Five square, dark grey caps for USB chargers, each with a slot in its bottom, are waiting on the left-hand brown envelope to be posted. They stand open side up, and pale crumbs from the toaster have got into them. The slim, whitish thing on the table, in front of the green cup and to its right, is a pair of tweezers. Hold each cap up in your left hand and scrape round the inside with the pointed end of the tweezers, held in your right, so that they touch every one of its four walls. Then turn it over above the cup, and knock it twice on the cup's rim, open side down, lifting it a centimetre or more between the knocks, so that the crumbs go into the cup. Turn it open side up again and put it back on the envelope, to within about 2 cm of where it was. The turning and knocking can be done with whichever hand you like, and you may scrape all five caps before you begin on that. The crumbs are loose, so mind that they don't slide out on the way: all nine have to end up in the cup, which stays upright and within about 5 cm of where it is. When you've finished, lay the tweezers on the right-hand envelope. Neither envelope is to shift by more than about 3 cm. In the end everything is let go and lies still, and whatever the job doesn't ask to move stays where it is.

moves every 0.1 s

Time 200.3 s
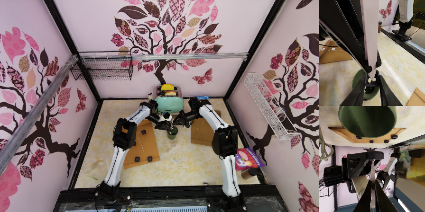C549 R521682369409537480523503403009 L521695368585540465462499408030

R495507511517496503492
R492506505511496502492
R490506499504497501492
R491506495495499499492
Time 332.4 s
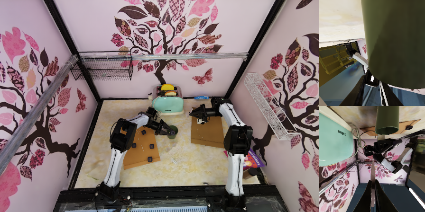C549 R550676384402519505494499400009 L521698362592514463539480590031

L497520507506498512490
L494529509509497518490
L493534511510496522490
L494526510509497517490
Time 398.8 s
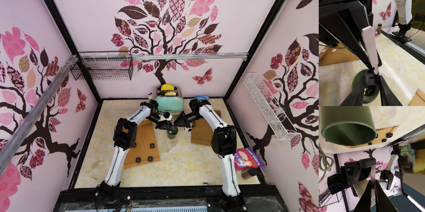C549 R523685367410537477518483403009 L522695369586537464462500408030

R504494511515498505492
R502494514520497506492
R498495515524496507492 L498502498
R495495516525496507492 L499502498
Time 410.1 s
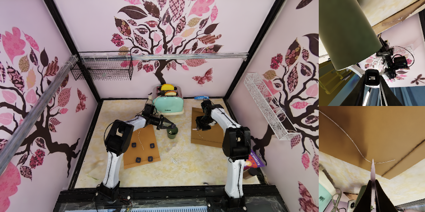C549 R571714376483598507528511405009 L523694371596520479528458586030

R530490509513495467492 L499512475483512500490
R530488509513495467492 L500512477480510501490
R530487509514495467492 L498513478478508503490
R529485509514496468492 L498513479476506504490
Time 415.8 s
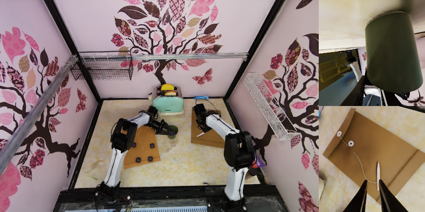C549 R583707378535588532543515411027 L522704364589531467539484591030

R499503500 L500509502500500502490
R499503500 L501502500498500498490
R500503500 L502497499497501495490
R500503500 L503493498496501493490
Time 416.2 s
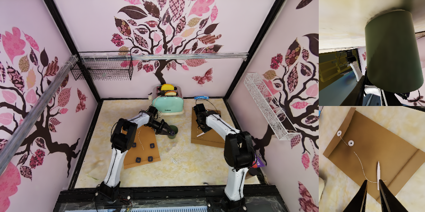C549 R582708378534588532543515411027 L522703364590529466539484591030

R500503500 L503494498496501493490
R500503500 L503494498496501493490
R500503500 L502493498496501493490
R500503500 L502492498496502493490
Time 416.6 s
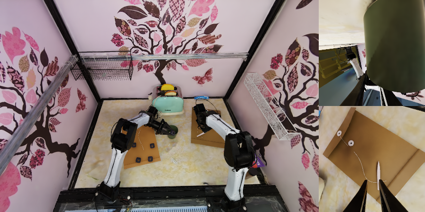C549 R582708378534588532543515411027 L522701363591523465539485591030

R500502500 L502491498496502493490
R500502500 L502490498496502492490
R500502500 L502493499497501493490
R500503500 L502496500498501495490
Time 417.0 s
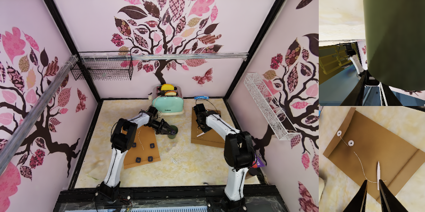C549 R582708378534588532543515411027 L522698362591517463539485591030

R500502500 L502499501498501497490
R500502500
R500502500
R500502500 L502501501
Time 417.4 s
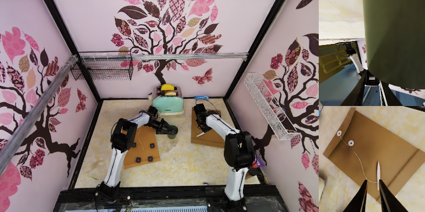C549 R582708378534588532543515411027 L523697362591516463539485591030

R500502500 L501503501
R500502500 L501505501
L501506501
L500507500
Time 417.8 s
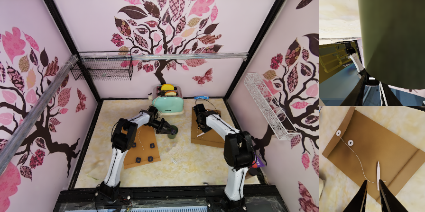C549 R582708378534589531543515411027 L523697363592515462540485591030

L500505499
L500502499
hold
hold
L494494491508501497490
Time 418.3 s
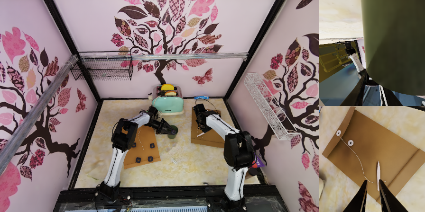C549 R582708378534589531543515411027 L523698363591515462540486591030

L487487483515502494490
L480478473521503492490
L476465469526503489490
L482464477544506482490
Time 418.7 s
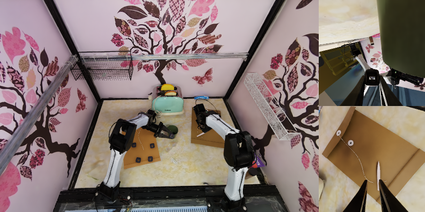C549 R582708378534589531543515411027 L519695354591515461542468585030

L487473488559508475490
L492485496570509471490
L494491499575510469490
L495492500578510467490
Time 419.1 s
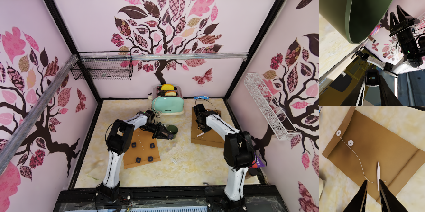C549 R582708378534589531543515411027 L518693352591514460535423553030

L495490501581511466490
L496490501582511466490
L496490501582511466490
L496490502583511465490
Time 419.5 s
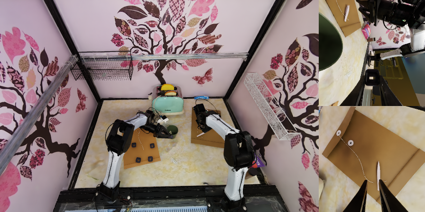C549 R582708378534589531543515411027 L517692352591514460503404473030

L496490502584511465490
L496490502584511465490
L496490502584511465490
L484484508565504476490
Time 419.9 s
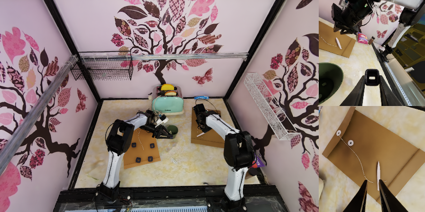C549 R582708378534589531543515411027 L517692352591514460472450418030

L472478515545497487490
L467474518529493495490
L462478522522490500490
L461488519517490503490
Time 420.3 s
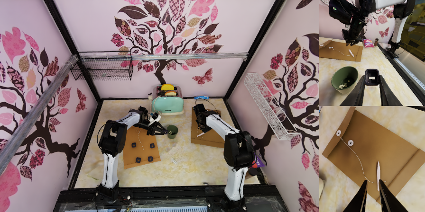C549 R582708378534589531543515411027 L508687358594516471475477406030

L460497517513490506490
L459505518512489507490
L459509517511489507490
L460510516512489507490
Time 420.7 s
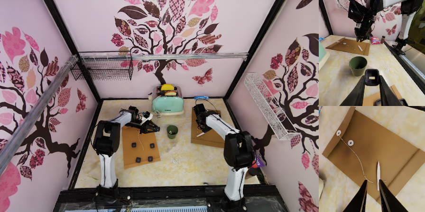C549 R582708378534589531543515411027 L495690364597521484488481403030

L462513518513490507490
L463516518514490507490
L464517518514490507490
L465522518513489508490
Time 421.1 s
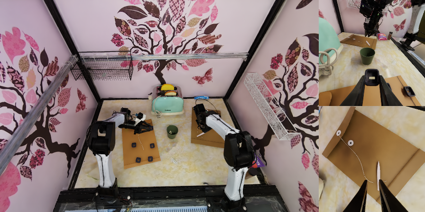C549 R582708378534589531543515411027 L484696369597525496499487401030

L466524519514488508490
L468525519513488508490
L470526520514486509490
L472526522515485509490
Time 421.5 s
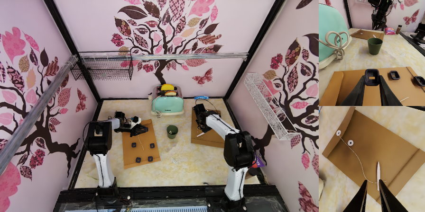C549 R582708378534589531543515411027 L476707372595529509511493401030

L479519519513487508490
L484512520514488508490
L488507521515488508490
L490510515510490506490
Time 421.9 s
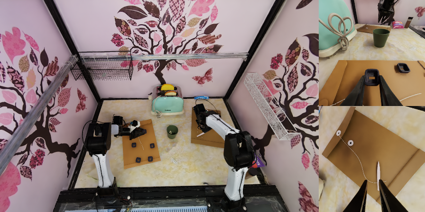C549 R582708378534588531543515411027 L473715373593533519520499402030

L491508513507492505490
L492506513505495504490
L492509509502496504490
L493510506500496503490
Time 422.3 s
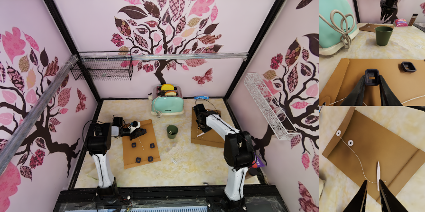C549 R582708378534588531543515411027 L472717374592533522523501403030

L493511505500496503490
L493510505500496503490
L493511504499497503490
L493513503498497503490
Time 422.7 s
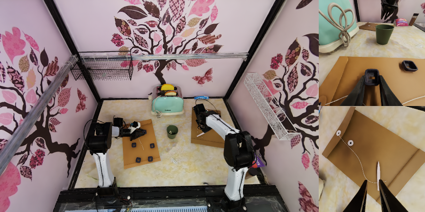C549 R582708378534588531543515411027 L472719374592534521523499403030

L493513503498497503490
L493509504500497503490
L493505505501497503490
L493503506502497503490
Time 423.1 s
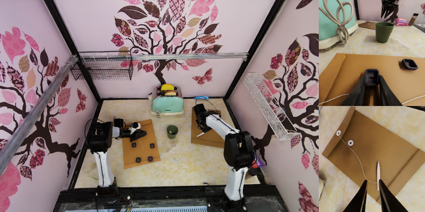C549 R582708378534588531543515411027 L472722374592534521523497403030

L493503506502497503490
L493503506502497503490
L493503506502497503490
L494502505502497503490
L496502504501498503490
L498501502
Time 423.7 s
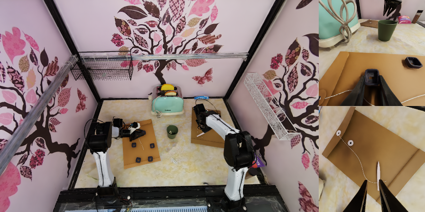C549 R582708378534588531543515411027 L470722375590536523525499403030

hold
hold
hold
hold
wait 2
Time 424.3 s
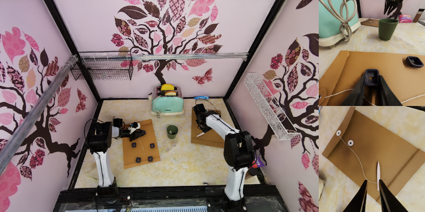C549 R582708378534588531543515411027 L470723375590537524526499403030

hold
hold
hold
L501498500501500499523
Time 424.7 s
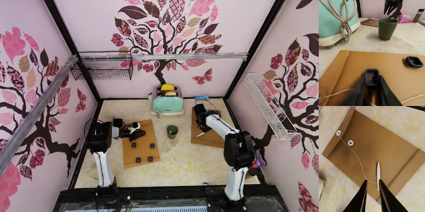C549 R582708378534588531543515411027 L470723375590537523526498403033

L500498500501500499523
L500498500501500499516
hold
hold
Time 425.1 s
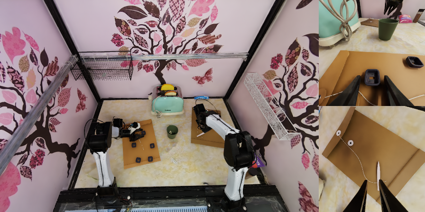C549 R582708378534588531543515411027 L470723375590537524526499403051

hold
L501494500502500500500
L501490501503500500500
L501480504506501500500
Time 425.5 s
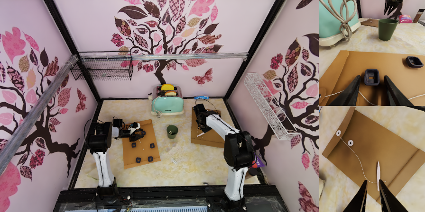C549 R582708378534588531543515411027 L470722375590537524526499404051

L501472507509501500500
L499458509513500501500
L498449510516500501500
L491445511517498501500
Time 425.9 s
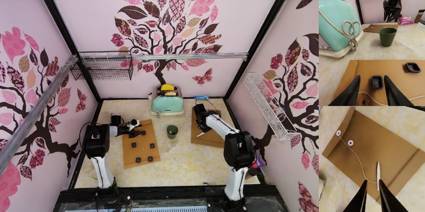C549 R582708378534588531543515411027 L470710378589534529527512404051

L485448510516496501500
L484467507510496501500
L487482504505497500500
L492494502502498500500
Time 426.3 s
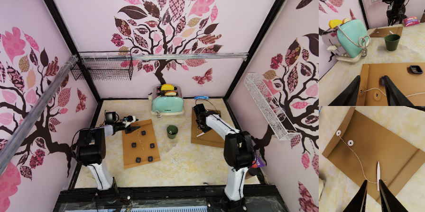C549 R582708378534588531543515411027 L465699380587531537531524408051

L493496502
L493495502501499500500
L493495502
L496494502
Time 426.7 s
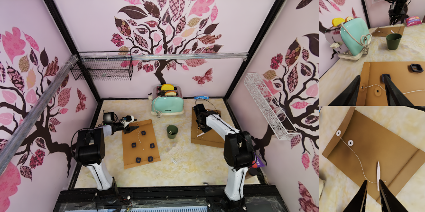C549 R582708378534588531543515411027 L462699381586532539533522408051

L499494501
L501493502
L501493502503501500500
L501493502503501500500
L501493502503501500500
L501493502503501500500
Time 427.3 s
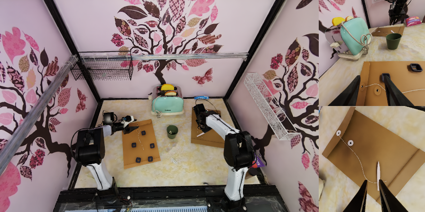C549 R582708378534588531543515411027 L462699381587532539533522408051

L501493502
L501494502
L501496501
hold
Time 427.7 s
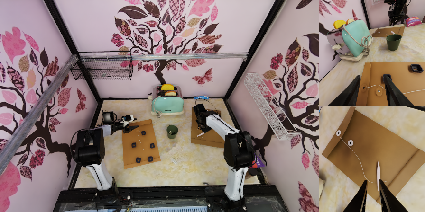C549 R582708378534588531543515411027 L462698381587531539533524409051

hold
hold
hold
hold
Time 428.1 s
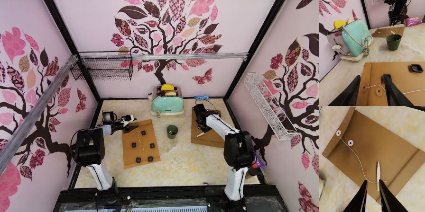C549 R582708378534588531543515411027 L462698381587531539533524409051

hold
hold
hold
hold
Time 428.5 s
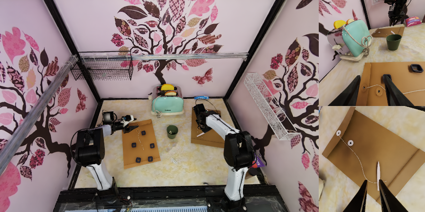C549 R582708378534588531543515411027 L462698381587531539533524409051

hold
hold
hold
hold
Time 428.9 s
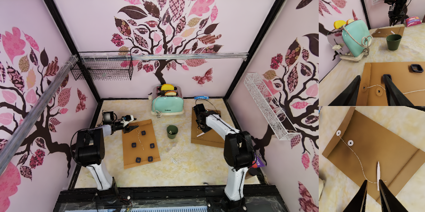C549 R582708378534588531543515411027 L462698381587531539533524409051

done
